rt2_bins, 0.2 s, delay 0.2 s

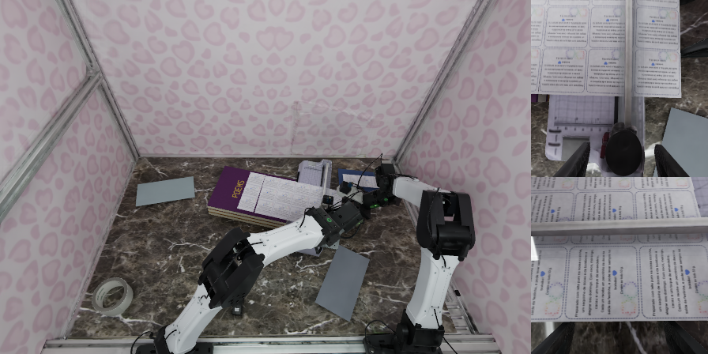R 436 -238 52, 18 64 -75, 96 -28 -1, 80. L 310 -115 104, 48 -13 -87, -28 -96 -1, 60. Camera -112 101 889, 65 -5 -76, -5 -100 3

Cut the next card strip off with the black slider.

0 128 128 128 128 128 128 39 128 128 127 128 128 128 94
